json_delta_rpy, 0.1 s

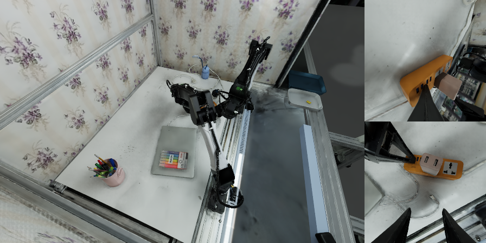R 118 -104 78, 45 -22 -87, -51 -86 -5, 59. L 245 -131 41, -50 -51 -70, -47 -52 71, 0. Camera 82 574 770, 23 -59 -77, -93 -36 0

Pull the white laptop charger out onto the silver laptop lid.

{"right": {"position": {"x": -0.3, "y": -0.2, "z": -0.1}}}
